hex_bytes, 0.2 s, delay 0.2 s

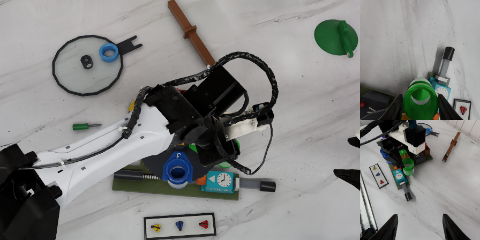R 293 630 212, -67 62 41, 52 -1 86, 59. L 103 733 271, 48 88 7, 23 -5 -97, 44. Camera 853, 1 91 41, 100 -1 0

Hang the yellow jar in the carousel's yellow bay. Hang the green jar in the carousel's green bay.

7FD80080380080080059480A7FA7FE80480C804FFF
